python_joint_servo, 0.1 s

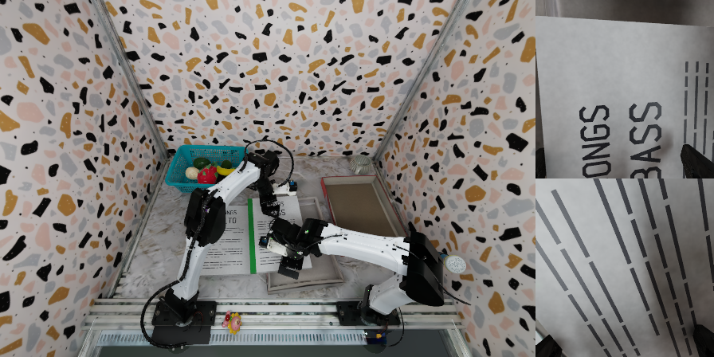R joints 62 89 65 -56 7 -12, 159 -41 101, 19 10 -98, 95 -27 16, 104. L joints -32 129 119 -73 22 51, 359 5 113, -10 -38 -92, -99 -8 14, 105. Camera -136 54 862, 65 -2 -76, 0 -100 2
right.servo_j([1.089, 1.556, 1.142, -0.978, 0.121, -0.218])
right.gripper.move(0.104)
left.servo_j([-0.556, 2.251, 2.069, -1.276, 0.386, 0.886])
left.gripper.move(0.105)

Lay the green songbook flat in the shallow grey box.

right.servo_j([1.012, 1.407, 1.056, -0.954, 0.158, -0.306])
left.servo_j([-0.656, 2.324, 2.214, -1.253, 0.544, 0.781])
left.gripper.move(0.104)
